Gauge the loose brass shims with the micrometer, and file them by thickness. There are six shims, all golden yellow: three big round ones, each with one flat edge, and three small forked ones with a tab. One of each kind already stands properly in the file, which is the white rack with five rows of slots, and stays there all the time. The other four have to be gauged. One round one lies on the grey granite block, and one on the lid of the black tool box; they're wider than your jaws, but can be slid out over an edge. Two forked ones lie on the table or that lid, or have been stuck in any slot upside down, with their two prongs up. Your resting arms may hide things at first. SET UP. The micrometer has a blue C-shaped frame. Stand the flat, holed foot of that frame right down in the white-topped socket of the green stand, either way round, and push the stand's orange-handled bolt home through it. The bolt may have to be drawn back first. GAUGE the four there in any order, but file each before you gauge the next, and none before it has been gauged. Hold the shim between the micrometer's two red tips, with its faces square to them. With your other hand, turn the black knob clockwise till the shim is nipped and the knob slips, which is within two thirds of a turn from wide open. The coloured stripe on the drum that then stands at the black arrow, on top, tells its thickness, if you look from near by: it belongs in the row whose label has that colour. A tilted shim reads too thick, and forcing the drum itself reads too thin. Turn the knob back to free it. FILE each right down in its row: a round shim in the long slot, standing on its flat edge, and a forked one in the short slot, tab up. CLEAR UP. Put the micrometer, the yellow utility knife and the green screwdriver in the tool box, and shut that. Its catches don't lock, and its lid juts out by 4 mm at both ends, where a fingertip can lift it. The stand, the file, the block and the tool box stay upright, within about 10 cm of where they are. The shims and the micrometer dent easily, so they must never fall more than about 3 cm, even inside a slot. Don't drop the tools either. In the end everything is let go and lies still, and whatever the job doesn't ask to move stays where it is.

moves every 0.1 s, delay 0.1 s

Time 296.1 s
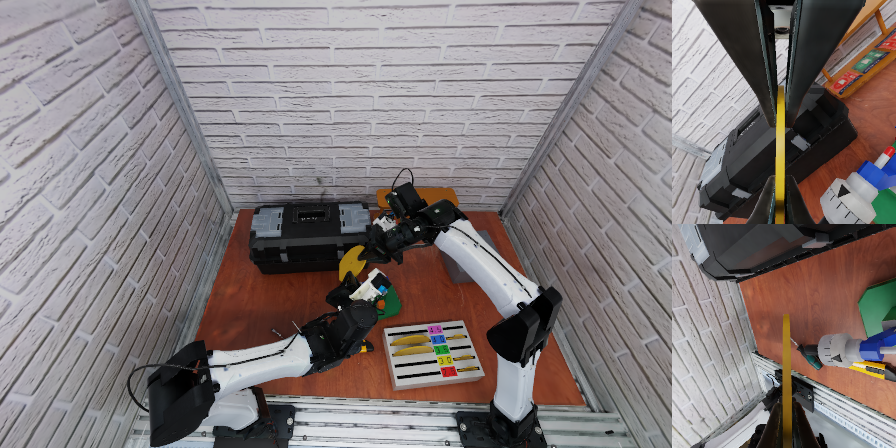C549 R514657354431572502571568485004 L507664346506517598571568484004

R501502500
R501502500
R501502500
R501502500
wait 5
L500501500500501500532
L500501500500501500532
L500501500500500499522
R496486501502501505497 L498503499
R497482501503501506497 L496502500500497497500
R497483501503501506497 L496502500500497497500
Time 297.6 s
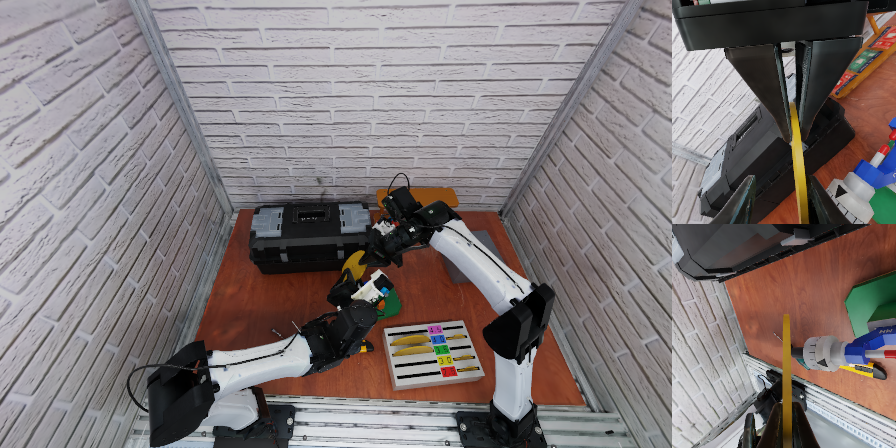C549 R515662354435576499575564484004 L508664346510517598568570481035

R497483501503501506497 L496502500500497497500
R497483500503501505497 L496502500500498498500
R498483500503501505497 L497502500
R498485500502500504497 L498503500
R498489500502500504497 L501503499
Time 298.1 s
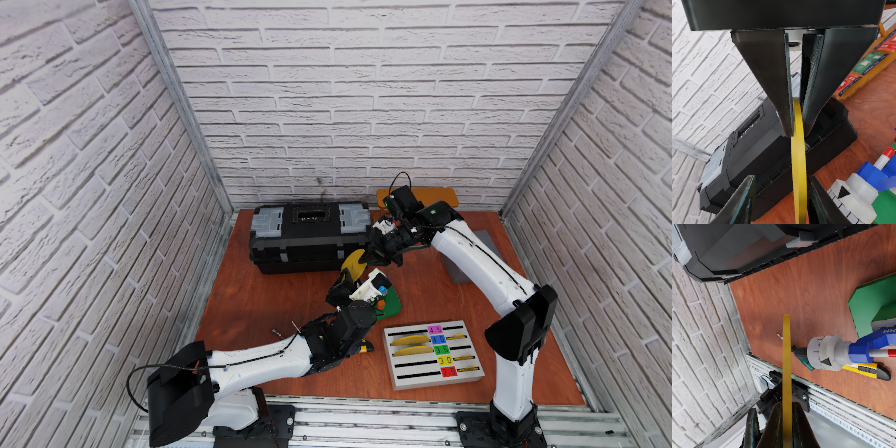C549 R514660354434575501574565484004 L507664346507516598571568483035

R497495501 L501503499
R498497501 L501502500
L500502500
hold
L502502499
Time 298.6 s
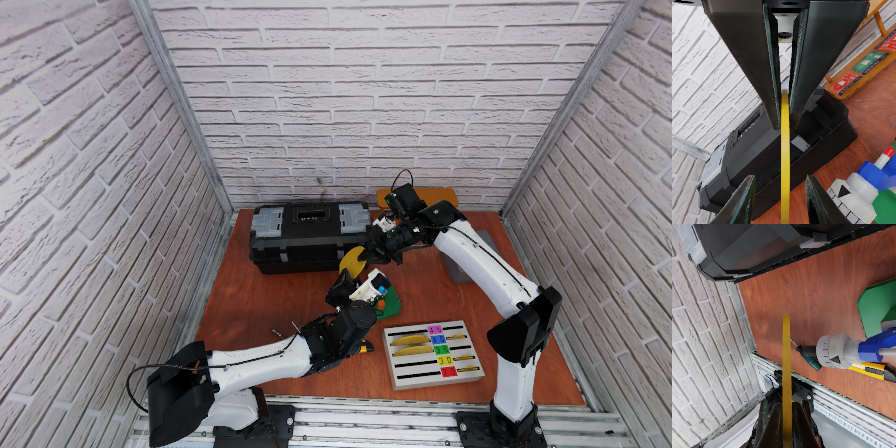C549 R514658354431573502572568485004 L507664346507516598571568484035

L501502500
L501502500
hold
L501501499
hold
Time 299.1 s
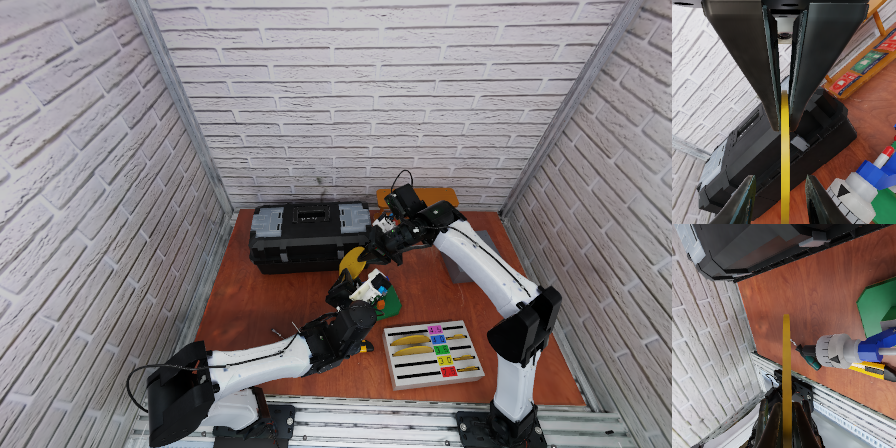C549 R514658354432573502572568485004 L507664346508517598571568483035

hold
hold
hold
R506494503502500498497 L500497486
R513488505505501496497 L499495472
R515488510511501492497 L494501470495499494500
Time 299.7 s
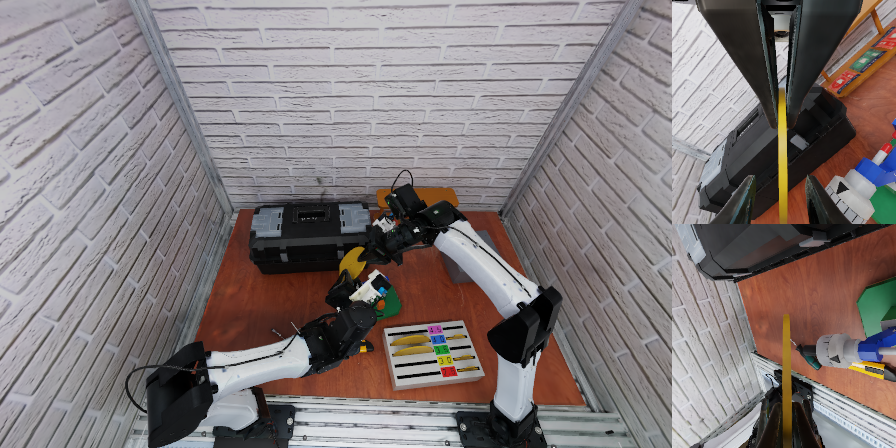C549 R514657354432573502572568485004 L507664344509517598570569482035

R517491516517502488497 L487509475491497487500
R518496517520502485497 L482518484486496483500
R519497516522501482497 L484520486484496480500
R519495514523500481497 L488520488483498478505
R517494510524499481497 L492518489483499477505
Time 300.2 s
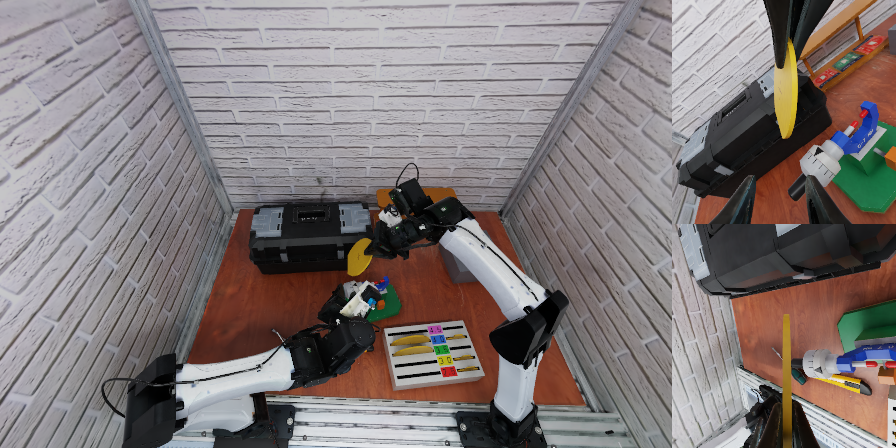C549 R519655358442579517580560497004 L504667334514528595582551473037

R517494508524498480497 L494516492482499477500
R518495507524498480497 L495515495482499477500
R519499509524499479497 L496515497481498477500
R519503511524499478497 L498513497481498476500
R518503513524499477497 L498512497481498476505
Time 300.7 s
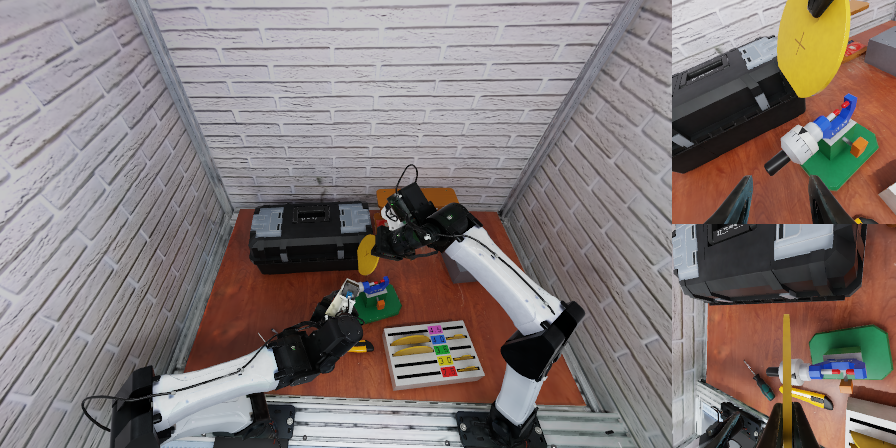C549 R523653356456584533590542514004 L501671332522542588592520467039

R517501515525499477497 L499511496481499476505
R517500515525500478497 L500511496481499477500
R518500514525500478497 L501512496481499477500
R516504509520500481497 L501514496480499478500
R514506505517500483497 L500514495480499478500
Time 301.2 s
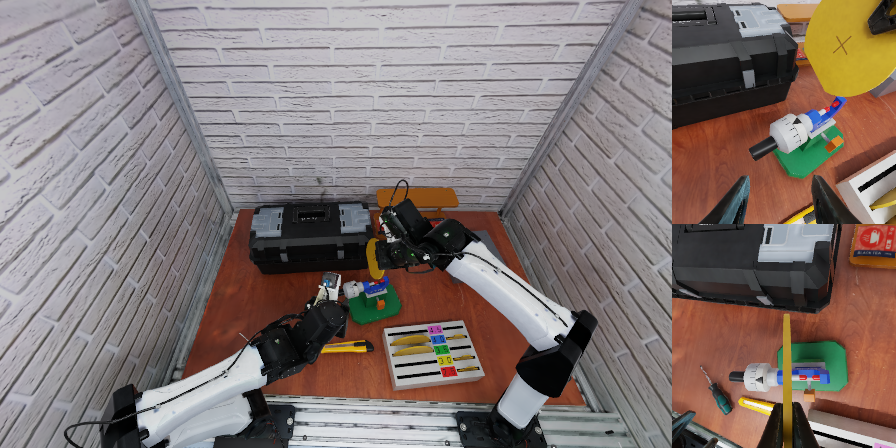C549 R527657353471584546595518527004 L499673332533552578594485470044

R511503508513502487497 L501512495480499478505
R508499511511503491497 L502511494480500477505
R506494515510504493497 L502510495480500477505
R507495515509504494497 L502510495480500477500
R507496513508504494497 L503508495480500477500
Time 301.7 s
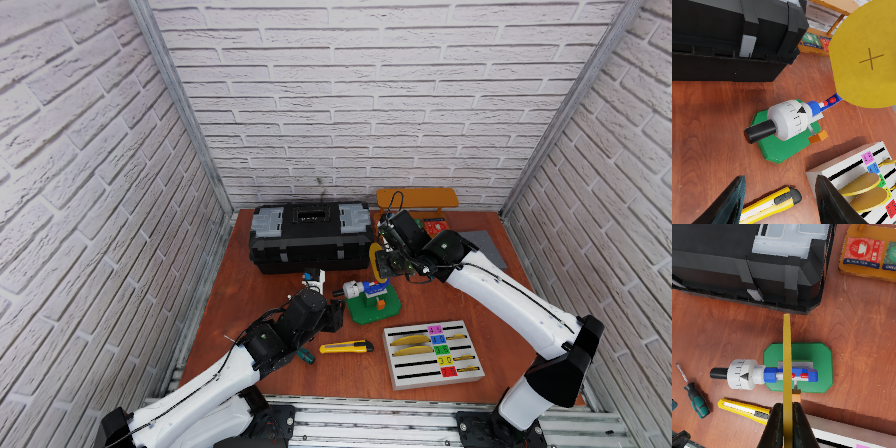C549 R528659352475583549595511530004 L496677332545558567587455481050

R506496513508504495497 L503507495481500477500
R506496512507504495497 L503506496481500477500
R505497510506504496497 L504504497482500476500
R505499507504503496497 L504501499482499475505
R504500505502503497497 L505499500483500475505
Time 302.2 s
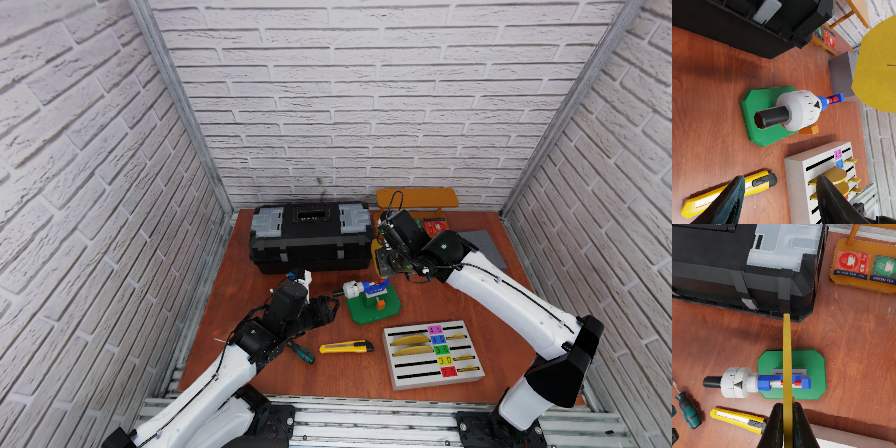C549 R529658354479581555596506528004 L493681332557560556573431499053

R502501503 L505497501484500475500
R500502502 L505497502484500475500
R499502501 L504498503483500476500
R499502500 L504498504483500476500
R499502500 L504497505483500476500
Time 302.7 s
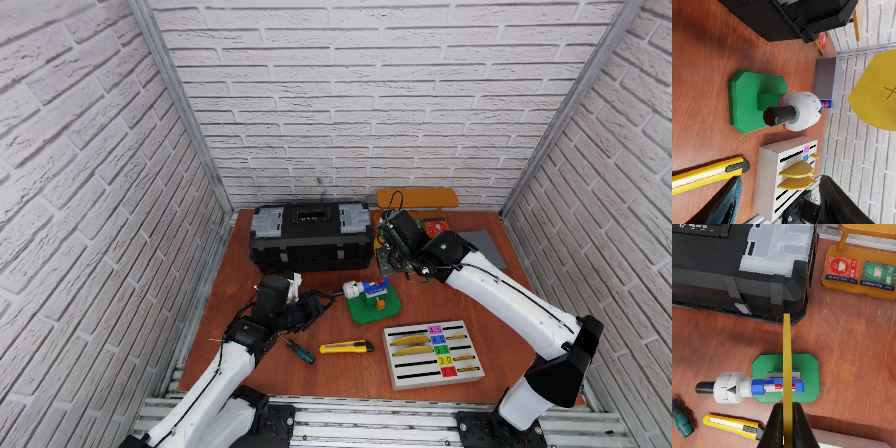C549 R530658355481580556596504527004 L491682334570554547551416520055

L503497504483500476500
L503496505483500476500
L502495506484500476500
L502495506484501476500
L501495507484501476500
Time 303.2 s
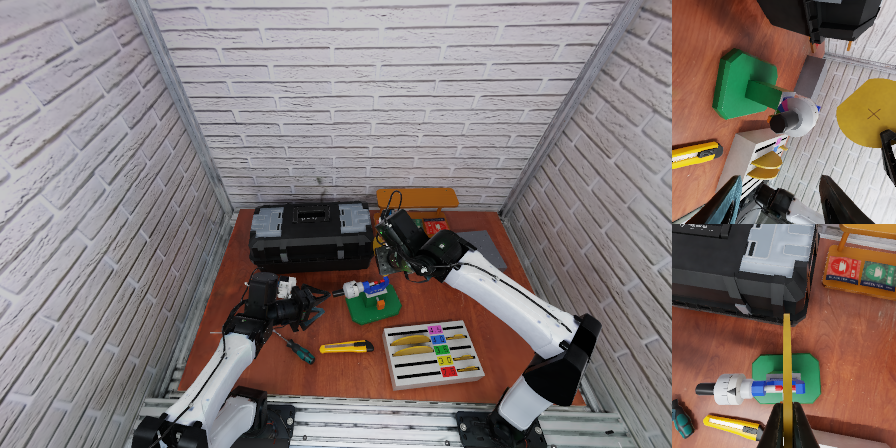C549 R530658355481581556596504527004 L490683336581543540526413541055

L500494507483501476500
L500493508483501476500
L500494508483501477500
L501496509483502478500
L502498509484502480500
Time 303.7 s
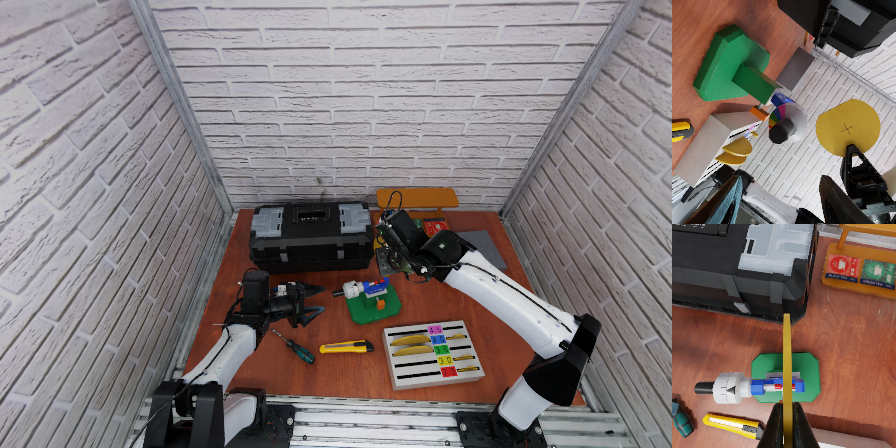C549 R530658355482581556596503526004 L488684340589530535502421562055

L503499510484502481500
L503497506489503486500
L502498504492502490500
L501499503495502493500
L501504502494502495500
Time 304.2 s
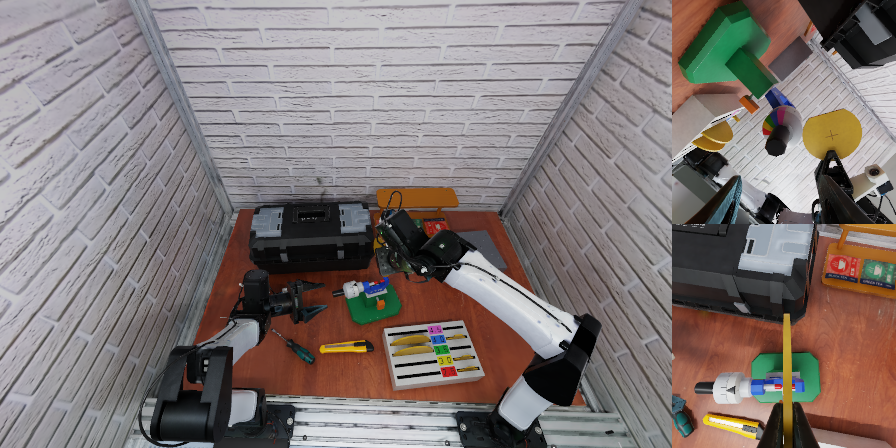C549 R530658355482581556596503526004 L489685342593521531492431572055

L500508502493502496500
L500509501492502496500
L500508501493502496500
L500506501495501497500
L500503501497501498500
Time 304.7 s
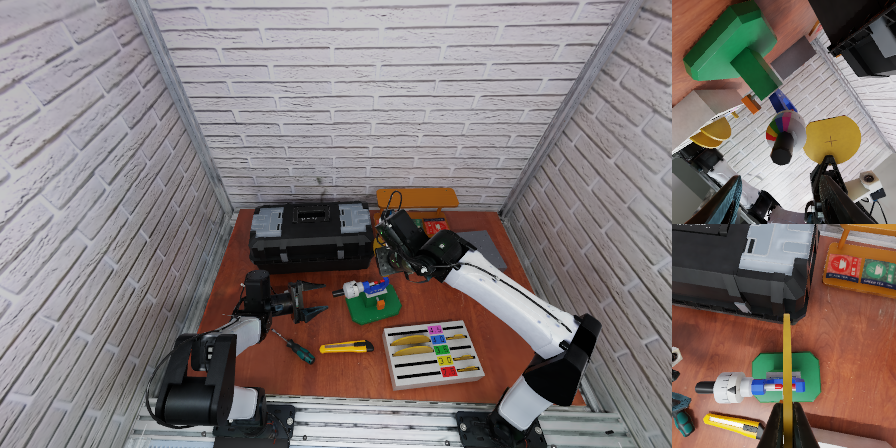C549 R530658355481581556596504527004 L489688343594520528490437577055

hold
L500502500
L500502500
L500502500
L500502500
hold
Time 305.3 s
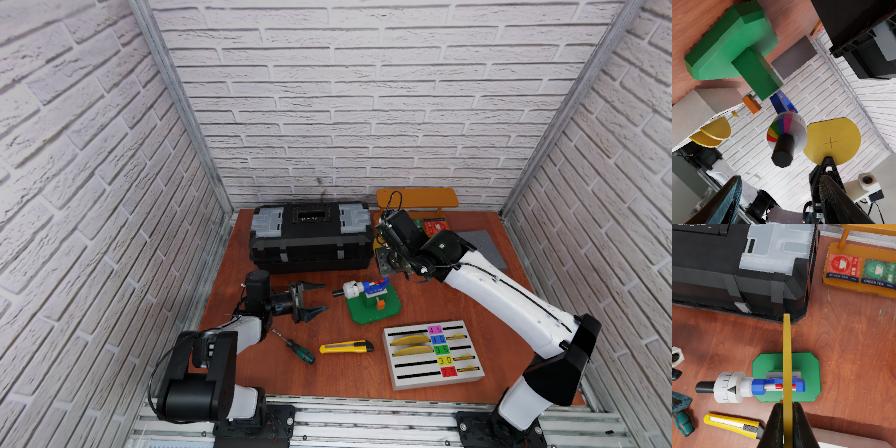C549 R530658355481581556596504527004 L489688343594520528490439578055

hold
hold
hold
hold
hold
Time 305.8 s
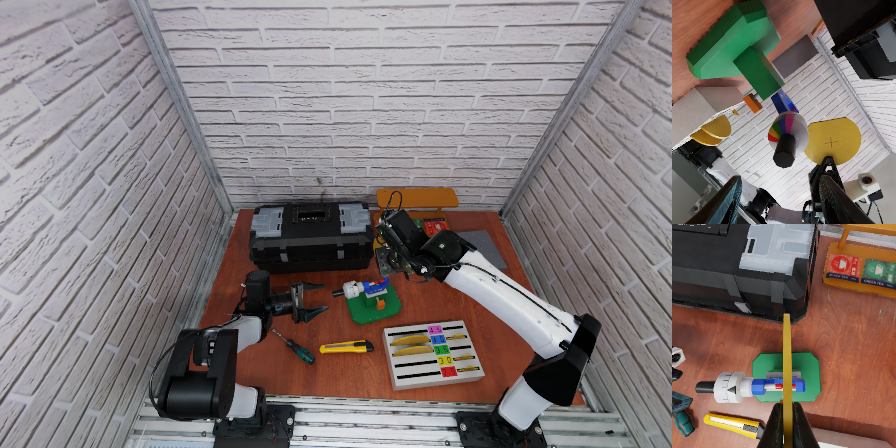C549 R530658355481581556596504527004 L489688343594519527490439579055

R498504500 L505500503507500500500
R496508500499499499497 L510500504513501499500
R495513501498499498497 L515501505518502500500
R494518501497499497497 L517499506522502500500
R494519501497499497497 L516494508524500500500
R495516500497499497497 L514493509523499500500
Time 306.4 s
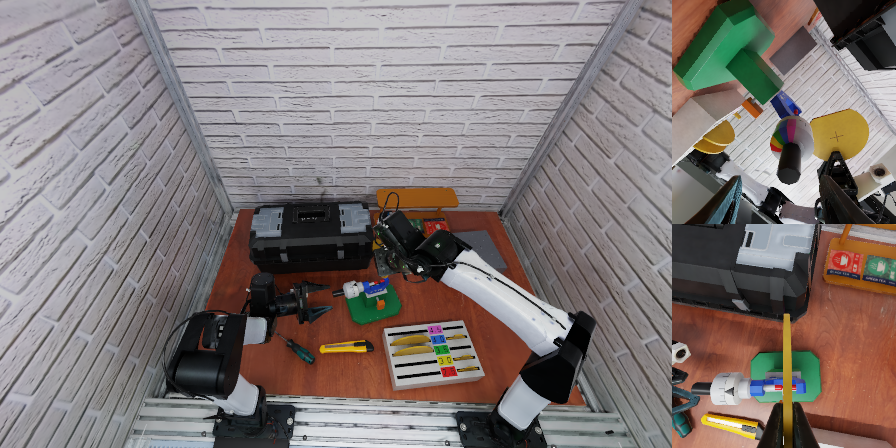C549 R529661356483583554596502527004 L493690344596514526492428568055

R496513499498499498497 L512493508521498500500
R497510499 L508493507516498500500
R498509499 L507494506514498500500
R498510499498499498497 L508495505513498500500
R498512499498499498497 L510497505514499500500
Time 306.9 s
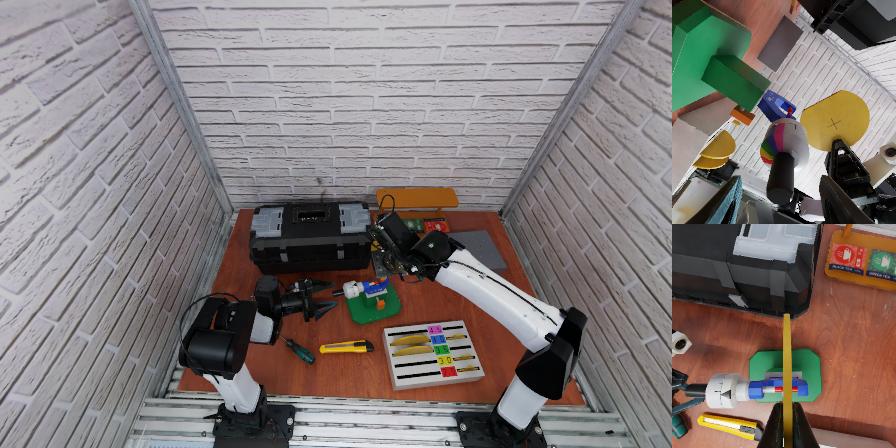C549 R528663356484583553596502527004 L496689345596508527492417555055

R498513499498499498497 L510498505514499500500
R499510499 L506497505512498501500
R499508499 L504494505510497501500
R499508499 L502493505508497501500
R499508499 L503494504506497501500
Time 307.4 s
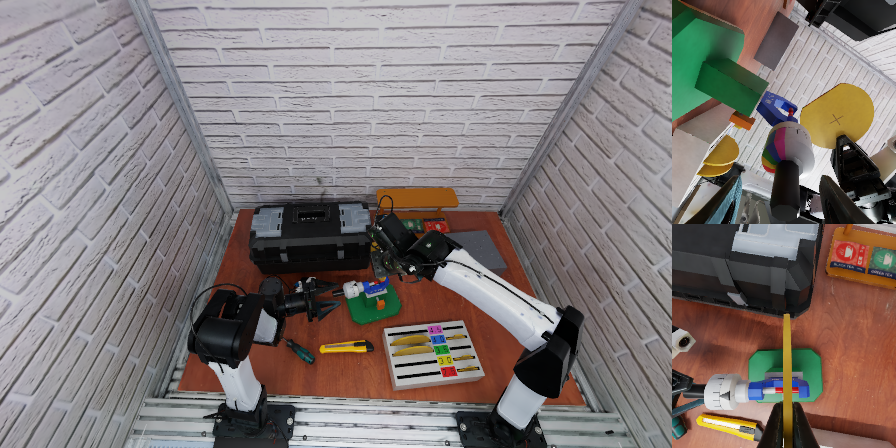C549 R528664356484584552596501527004 L498690346596506527492414550055

R499508499 L503495504506498500500
R499508498 L503495504506498500500
R500506498 L502495503505498500500
R500503499 L501497503503499500500
L500499502
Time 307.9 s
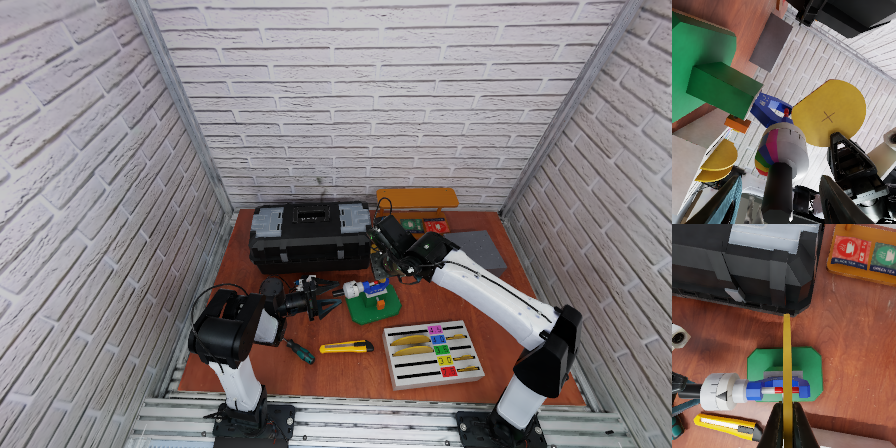C549 R528666356485585551596501527004 L499689346596505529491411545055

hold
hold
hold
hold
R500503500499500499497
R500505500
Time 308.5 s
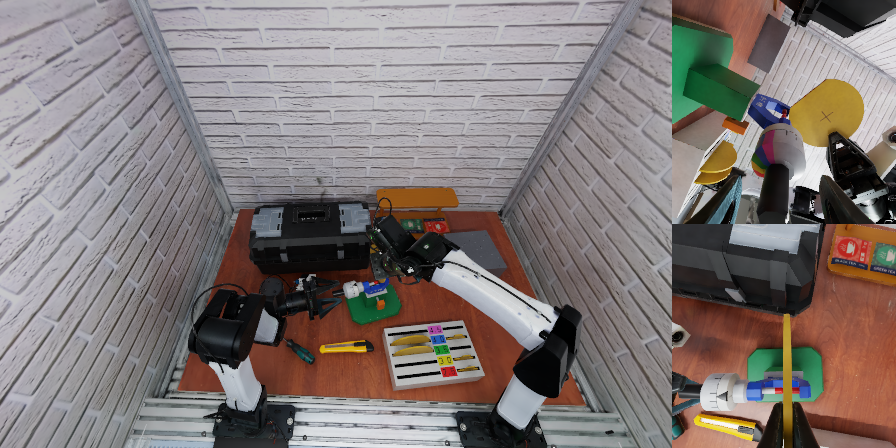C549 R528666356485585551596501527004 L499688347596505529491411544055

R500507500498500498497
R500508499
R500509499498500498497
R500509499498500498497
R500509499498500498497
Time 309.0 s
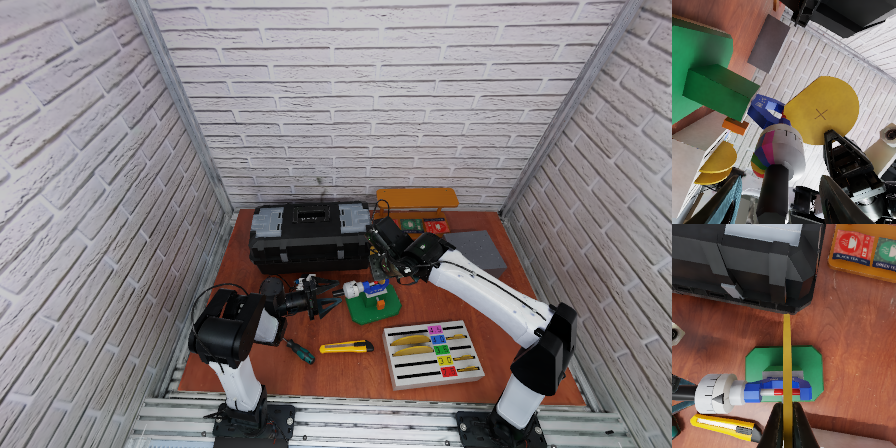C549 R527669356486586549596500527004 L499688347596505529491411544055

R500510499498500497497
R501510500498500497497
R501509500498500497497
R502506500
R503503499
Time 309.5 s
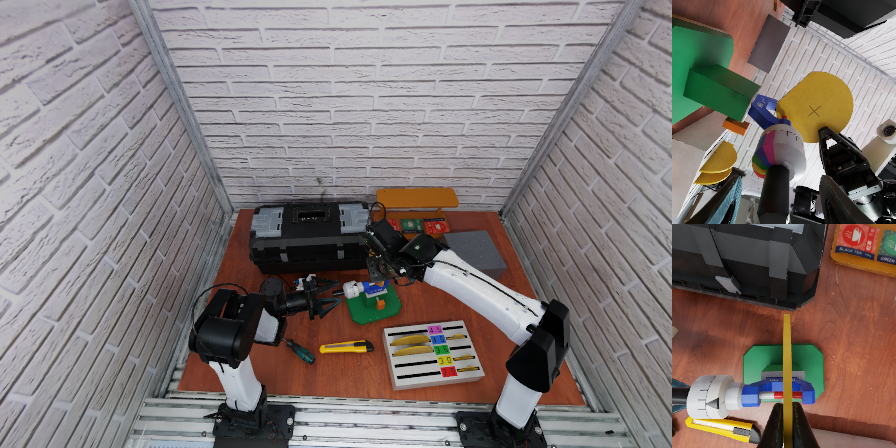C549 R527672356488587548596498528004 L499688347596505529491411544055

R503501499
R503501499
R503501499
R503501499
R503501499
R503501499
R503501499
R503500499
R502500500
R502500500
R502500500
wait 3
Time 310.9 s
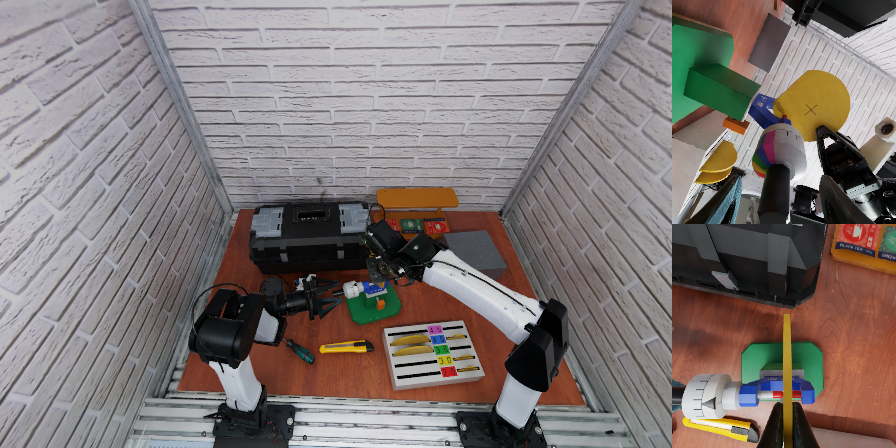C549 R527673356489588547596497528004 L499688347596505529491411544055

hold
R502499501 L500500500499500500460
R504499502 L500500500499500500460
R504499502 L500500500521500507477
R503499501 L500500500542501513500
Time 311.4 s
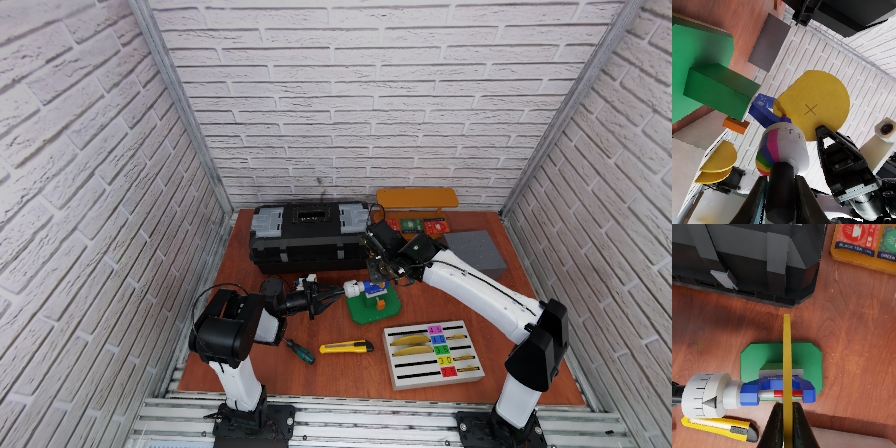C549 R527673356489588547596497528004 L499688347596505529492410542018

R502499500 L500500500560501518500
R502499500 L500500500569501520500
R502498500 L500501500573502522506
R501497501 L500501499576502523500
R500497501 L500501500578502523500
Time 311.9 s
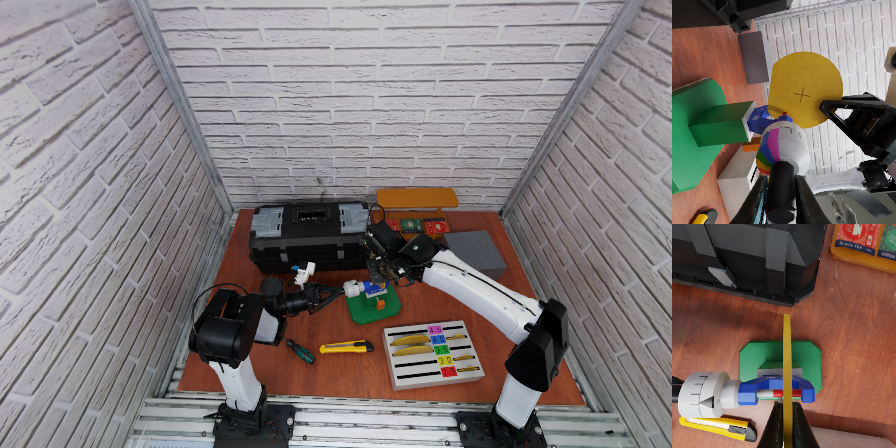C549 R528673356490588546596496528004 L499688346596503529513406468018

R500497500 L499501500578502523500
R500497500 L499501500578502523500
R500497500 L500502500578501523500
R499497500 L500502500565501520500
R500497500 L500502500551500516500
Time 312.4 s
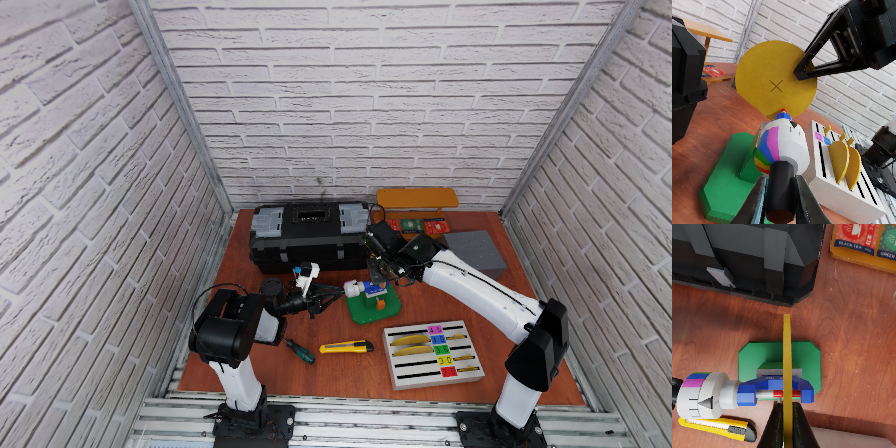C549 R528673356490588546596496528004 L499689346596502528527472408018

R500497500 L499502500540500513500
R500497500 L499502501534499511500
R500497500 L499502501531499510500
R500497500 L499502501530499509500
L499502501529499509500
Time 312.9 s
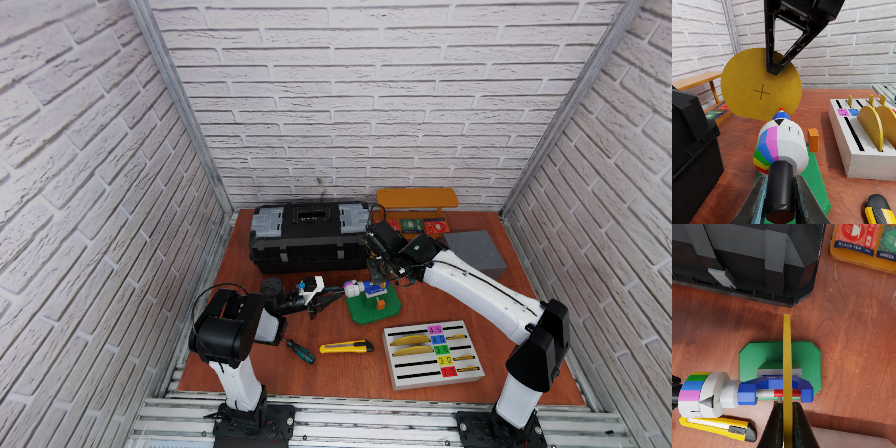C549 R528673356489588547596497528004 L499689346596501527526517405018

L499502501529499509500
L499502501529499509500
L499502501529499509500
L499502501540500512500
L499502501551500516500
